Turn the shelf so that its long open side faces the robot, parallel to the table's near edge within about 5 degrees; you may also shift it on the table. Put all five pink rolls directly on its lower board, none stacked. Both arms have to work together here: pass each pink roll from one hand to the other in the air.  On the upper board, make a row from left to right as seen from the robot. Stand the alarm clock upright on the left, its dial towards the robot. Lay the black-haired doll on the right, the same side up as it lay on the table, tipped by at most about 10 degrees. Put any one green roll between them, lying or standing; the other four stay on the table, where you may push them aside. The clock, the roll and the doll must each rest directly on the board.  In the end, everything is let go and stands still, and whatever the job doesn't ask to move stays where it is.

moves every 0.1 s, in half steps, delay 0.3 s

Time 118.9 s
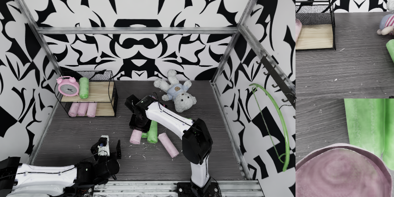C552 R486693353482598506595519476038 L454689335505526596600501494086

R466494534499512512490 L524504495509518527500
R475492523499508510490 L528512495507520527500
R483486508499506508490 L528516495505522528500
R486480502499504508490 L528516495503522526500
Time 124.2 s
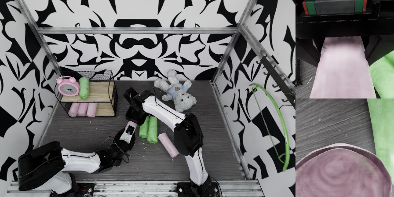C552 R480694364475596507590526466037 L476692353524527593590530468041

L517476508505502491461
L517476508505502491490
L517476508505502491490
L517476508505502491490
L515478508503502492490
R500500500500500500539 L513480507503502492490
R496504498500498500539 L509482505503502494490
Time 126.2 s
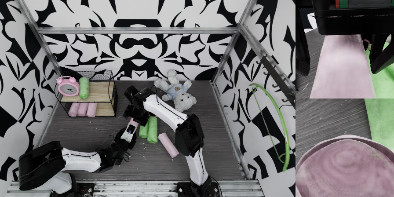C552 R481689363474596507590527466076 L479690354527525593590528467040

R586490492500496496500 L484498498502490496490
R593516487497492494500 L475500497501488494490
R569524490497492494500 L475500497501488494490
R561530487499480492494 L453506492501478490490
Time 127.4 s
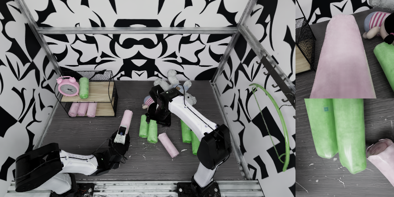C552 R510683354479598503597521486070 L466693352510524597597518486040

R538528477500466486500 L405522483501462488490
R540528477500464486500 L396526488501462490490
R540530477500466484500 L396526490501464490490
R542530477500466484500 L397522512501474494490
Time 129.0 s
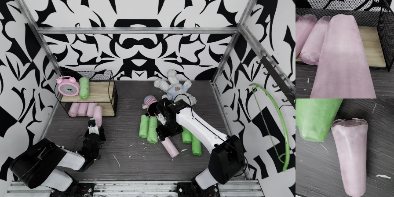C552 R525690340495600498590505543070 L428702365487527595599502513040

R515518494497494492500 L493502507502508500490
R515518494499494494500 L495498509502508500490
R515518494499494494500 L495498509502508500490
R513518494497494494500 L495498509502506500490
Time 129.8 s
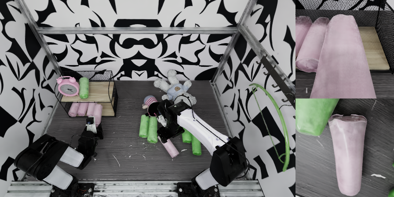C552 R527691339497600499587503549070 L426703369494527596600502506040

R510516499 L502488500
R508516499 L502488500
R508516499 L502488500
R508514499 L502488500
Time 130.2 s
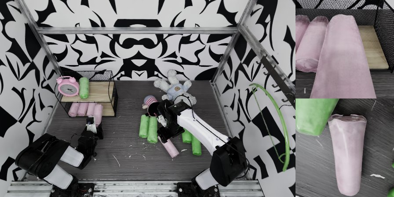C552 R527691339497600499587503549070 L426704369495528596600501504040

R506514499 L502488500
R506514499 L500488500
R506514499 L500490500
R506514499 L500492500
R506514497 L500494500
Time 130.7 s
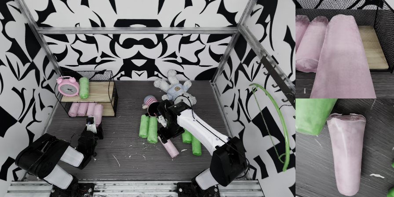C552 R527692339498600499587502549070 L426704369496528596600501504040

R506512499 L500496500
R504508500
R502506502
R502506502
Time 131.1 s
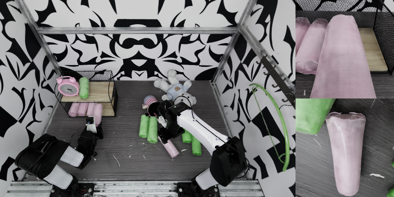C552 R528692339499600498587502549070 L426703370496527596600501504040

R502506502
R502506502
R502506502
R502506500
R500506500
R500506500
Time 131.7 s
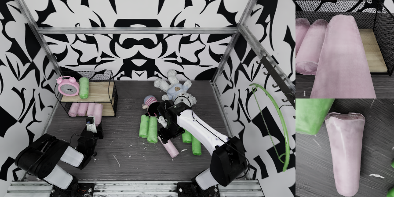C552 R528693339499600498587502549070 L426702370496526596600501504040

R500506500
R500504500
R500504500
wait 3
R498522504498500500505 L498504516
R497540510500498500505 L496508535
R496560515 L497516563
R490568521 L498522583
R489562526 L502520582
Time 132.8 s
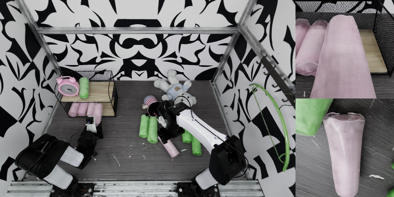C552 R528694339499600498587502549073 L426702370495526597600500505040

R487558526504500503500 L504520580500506500490
R488556522506500503500 L504524580500506500490
R490556517506500503500 L498530569498506500490
R493558513504500503500 L497536555498506500490
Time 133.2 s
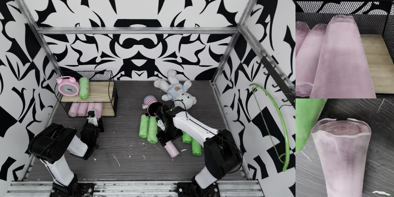C552 R528705340501600495587502550075 L424705382493526596600501507040

R493554511504500503500 L495536539498506500490
R492552513504500503500 L496538537498506500490
R491532511504500503460 L499528526498506500515
R491516511504500503460 L500516516500504500515
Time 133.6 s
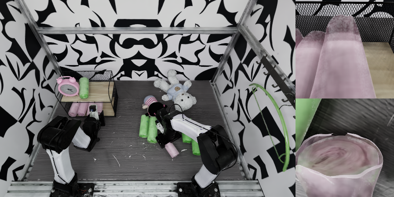C552 R528715341501600495587502550075 L423708393493525597600501507040

R493504509504500503460 L503508506500504500514
R495504505502500504460 L502512504
R495504505504500503463 L502520502494502501500
R495504505502500504463 L502524500492502501500
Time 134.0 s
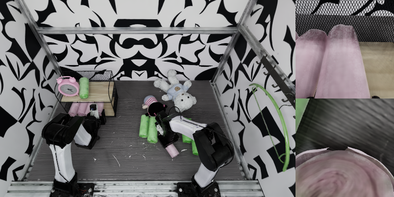C552 R528720342501600496587501550039 L422710396494524597600500506053

R495504505502500504463 L502524500492502501500
R495502505 L500526500492502501500
R495502505 L500524500492502501500
R495504505 L502516482492502501500
R495504505 L502508464492502501500
R495486505 L502494435492502501500
R495470505 L503478421494502501500
R495458505 L507472421
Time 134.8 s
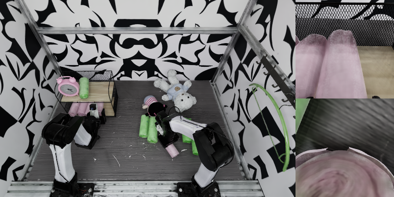C552 R528720342501600496587501550038 L422710396495523597600500505054

R493430507 L509482422494500501533
R493402507504500503490 L511496420488498501533
R493384505507500505490 L512506416484498504517
R498406498 L506516437484496504500
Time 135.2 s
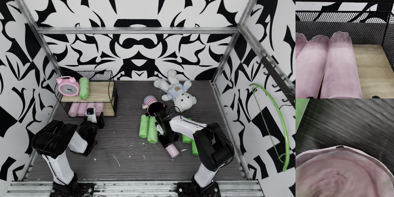C552 R528719342501600495587501550038 L423702385497520598600499503062

R485422496498508504490 L506520437484494504500
R472432499495516505490 L510526430480494504500
R457426507497524506490 L518522413480496504500
R443442513497532510490 L518514413482494504500
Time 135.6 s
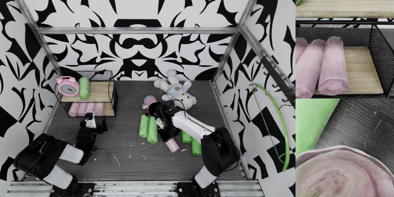C552 R526706344499600499587502550038 L427695374498518598600499502086

R436462508493536511490 L518524413481490506500
R434478506491540511490 L514538414477488511500
R431480510493540513490 L512546416476486515500
R427476513496542515490 L506546419476484517500
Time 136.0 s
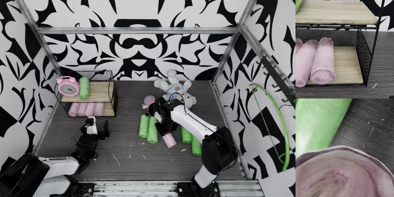C552 R521696348496600501591503541038 L434689363502515599600496498086

R425472515496542517490 L507540421478482519500
R426472517498542516490 L509526426484482518500
R426476517496542517490 L514510430488482518500
R426476517496542517490 L512508432492484519500
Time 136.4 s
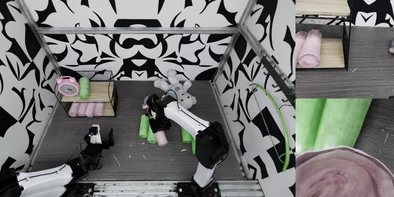C552 R512695351492600500597508524038 L443688349505519598600494496086

R420474522496544517490 L517510442497492527500
R414474522498546516490 L522514449502500534500
R424476517498542516490 L514516464504504534500
R424486517498542516490 L518508480506510532500
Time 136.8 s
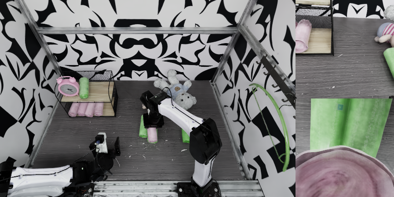C552 R503693355486599501599513506038 L453686337507524597600494494086

R426492519498540516490 L519504492508512529500
R424494523500536516490 L524506497508514531500
R436492518500528514490 L518512500506512530500
R443490515502524514490 L520518498504516530500
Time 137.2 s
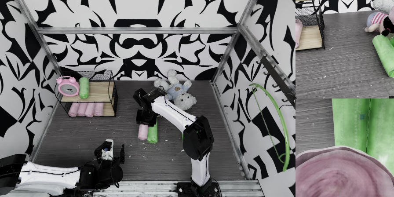C552 R494692359483598503598518487038 L459688331511525596599503488086

R451488514502520514490 L522522497502518530500
R453490514501518512490 L522526497502520530500
R455490511501514512490 L520526498501518528500
R457490509503512512490 L518526498499516526500
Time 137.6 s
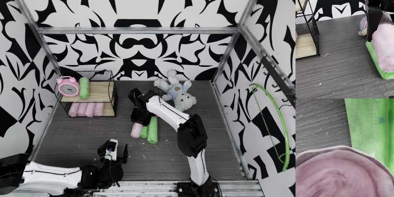C552 R487694362480598504594520474038 L463686331515522596598510482086

R464488504503508510490 L518526498499516526500
R468484502503506510490 L516526498499514524500
R472484501503504508490 L514528500499514524500
R474484503503502508490 L508528499499510522500
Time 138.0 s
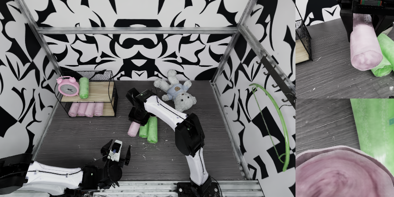C552 R484695363479598506592522467038 L467686331522521595595516474086

R474484501503500508490 L500530500498506520500
R474486501503500508490 L496528498498504518500
R476486501503500508490 L494530499498502516500
R476486501503500508490 L492530499498502516500
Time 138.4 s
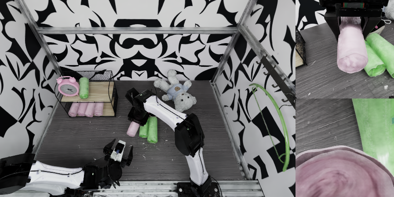C552 R484695363478597506591523466038 L471686331526521594593520469086

R476486501503500508490 L492530499496502517500
R476486501503500508490 L490530499496502517500
R476486499503500508490 L490530499496502517500
R478486501503500506490 L490530499496502517500
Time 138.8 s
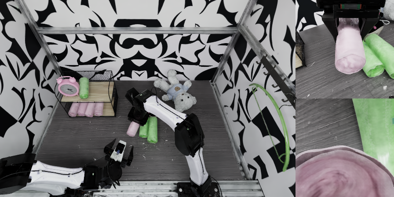C552 R484695363478597506591523466038 L471686331527521594593521469086

R484490500 L490530501498500516500
R490492501 L488530501498500516500
R494496501 L488530501498500516500
R494496501 L488530499498500516500
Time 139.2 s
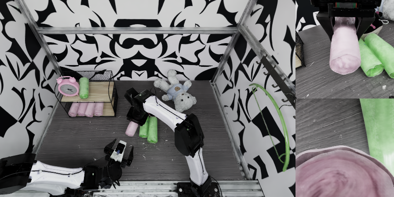C552 R482694363476597507591525467038 L471686331528521594593521468086

R494496501 L488528501496500517500
R494496501 L488528501496500517500
R494496501 L488528501496500517500
R494496501 L490528499498500516500
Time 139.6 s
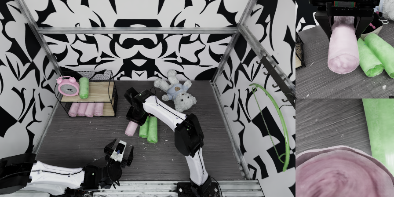C552 R481694363476597507591525467038 L471686331528521594592521468086

R494496501 L490528499498500516500
R496498498 L490526499498500514500
L490526499498500514500
L490526499498500514500
L490526499498500514500
L490526499498500514500
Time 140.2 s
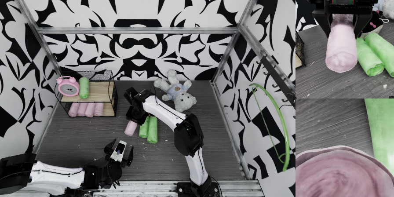C552 R481693364475597508591526466038 L471687331527521594592521468086

L490526499498500514500
L492522499497500512500
L494514501499500508500
L498506500
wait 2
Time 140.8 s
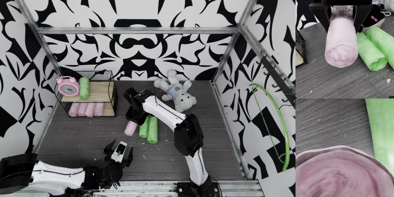C552 R480693364475597508591526466038 L470689331526523594591526468086

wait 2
L506500517
L512500537
L523496560
L537488572500504496500
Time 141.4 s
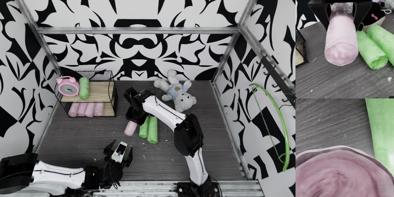C552 R480693364475597508591526466038 L470690331526524594591527468086

L543478553501508492500
L555464556504510485500
L558462564504510485500
L549466557505508487500
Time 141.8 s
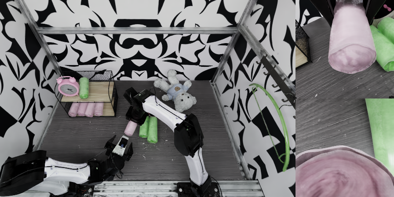C552 R480693364475597508591526466038 L469694340520527594590532471086

L544468551505508487500
L545468543507508487500
L538470534507506489460
L529470523507504489460
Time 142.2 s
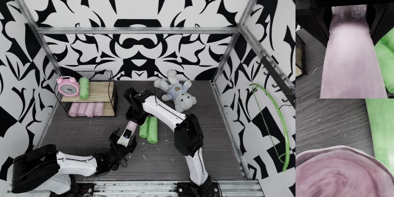C552 R480693364475597508591526466038 L473693350522528594590531470086

L523468509507506489460
L519468508507504489460
L517470508505502489461
L517470508505502489465
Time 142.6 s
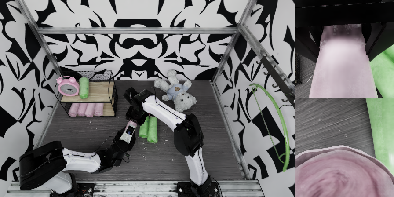C552 R480693364475597507590526466038 L476693353524528593590531468043

L517470508505502489465
L517470508505502489465
L517470508505502489490
L517470508505502489490
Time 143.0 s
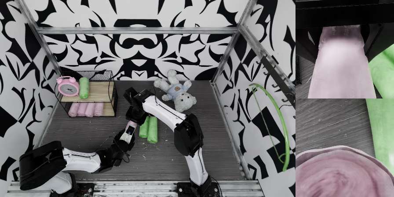C552 R480693364475597508590526466038 L476693353524528593589531468036

L517470508505502489490
L517470506507502489490
R500500498500500500539 L515470506507500489490
R500500498500500500539 L515470506507500487490
R500500498500500500532 L515470506507500487490
L506480503505500491490
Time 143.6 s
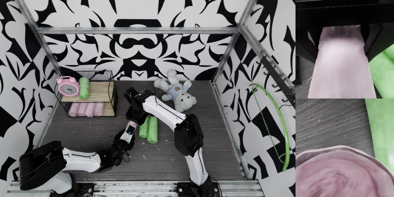C552 R480693364475597508590526466040 L476693354524528593589531467036

L502490500
L500490500
L500490500
L500490500
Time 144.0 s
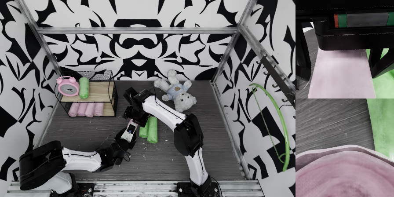C552 R480693363475597507590526466075 L478691354526526593590528467036

L498492500
R506478499 L498490500
R510458497 L498490500
R527432503504496498511 L498492500
R538410512510490497511 L498492500
R538416512512488497506 L498492500
R555442524519482488500 L486494498503492494490
R569464534524474481500 L473498495503486492490
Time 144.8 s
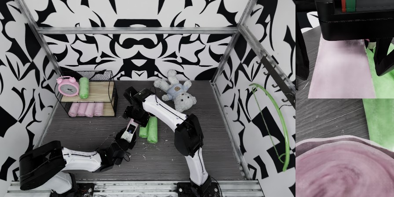C552 R481690362476597506591524467083 L479691354526526593590528467036

R576476545530468478500 L444506487502472486490
R579482553533464476500 L415516480502460482490
R559482541528472483500 L423514483502466484490
R571484554532476478500 L400512488502452482490
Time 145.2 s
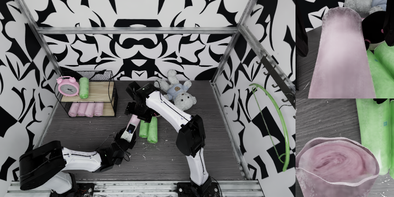C552 R487684365480597510595522477086 L478690354525525594591527469036

R586490564533478472500 L380510492504440479490
R585494556529484472500 L388504493506444481490
R576498563529478474500 L389506485506446481490
R555494572532470482500 L393518479502448484490
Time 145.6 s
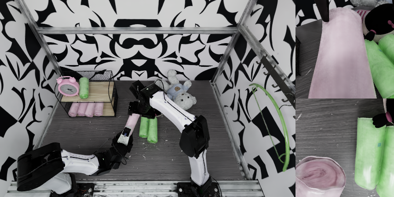C552 R490683369480597517598521495086 L472694351519527594595520475036

R538486564529472488500 L407522479501458490490
R534486579529474492500 L402526490501462492490
R529490591530474494500 L397532500501466492490
R526498598528472495500 L392534507499468492490
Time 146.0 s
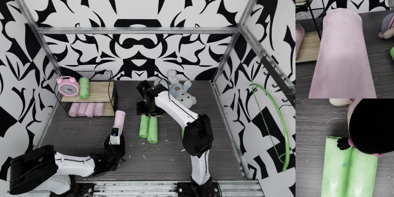C552 R502687376491597524599508507086 L459694350499524597600509499036

R520512598522476495500 L411526529501482494490
R511524591516478496500 L441518541503498494490
R502522584514482498500 L468512548503510496490
R497512575512484501500 L489510542502518498490
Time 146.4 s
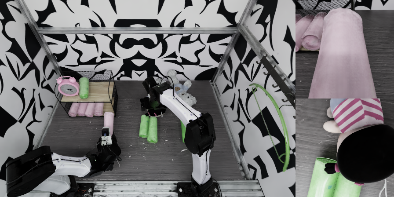C552 R506687386489594533598505519086 L445698352485526595599504514036

R494500565512486503500 L500504534502522500490
R495494559513490505500 L503504526502520500490
R498498549511492505500 L502508518502518502490
R499500544508494503500 L501510512500516502490
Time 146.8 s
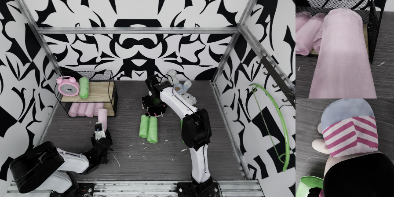C552 R507692395489593534596501527086 L437701360484526595599501516036

R499500542508494503500 L499510510500512502490
R499500542508496503500 L497508508500510502490
R501500540508496503500 L497510508500510502490
R501500540506496503500 L497510508500510502490
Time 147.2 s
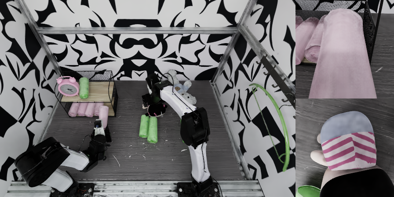C552 R507693399488593536595501530086 L437701364491526596600500509036

R502498536506496503500 L500508502500508502490
R502496532506498503500 L502504498500506502490
R501496526506498503500 L503502494
R501496524506500503500 L499504494
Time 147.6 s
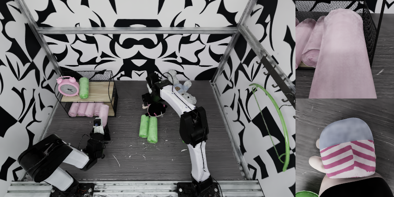C552 R507693402487592536595501532086 L436702367494526597600500506036

R501496524506500503500 L497504492
R501496524506500503500 L497504492
R501496522506500503500 L497504492
R501496522504500503500 L495506493
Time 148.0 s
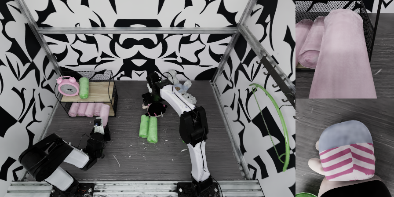C552 R507693402487592536595501532086 L437702367496525597600501504036

R503498522 L495506493
R503498522 L495506493
R503498522 L495506493
R503498522 L495506493
R503498522 L495506493
R503498522 L495508493
R502498520 L495508493
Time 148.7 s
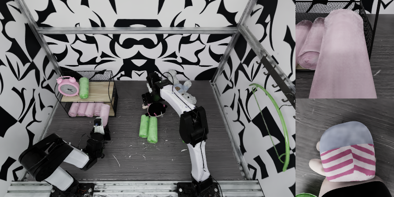C552 R507693403486592537595501533086 L437701367496525597600500504036

R500498514 L495508493
R499496508 L495508493
R497496504 L495508493
L495508493
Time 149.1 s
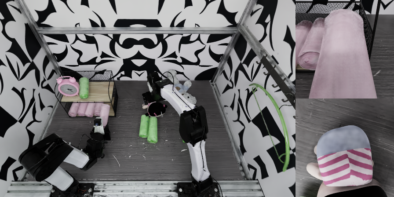C552 R508693405486592537595502532086 L437701367496525597600500504036

L495508493
L495508493
L495508493
L497506494
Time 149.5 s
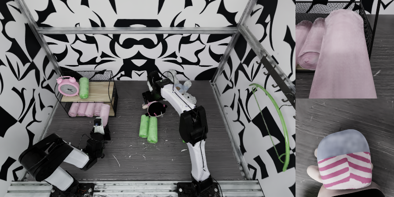C552 R507693405485591538595502532086 L437701367496525597600500504036

L497506494
L497506494
R497514508500492500500 L498510514
R496528517500486500500 L498514534
R493540523500482500500 L499518563
R493546525500482500500 L508508584
R491540525502484500500 L515498591505504495490
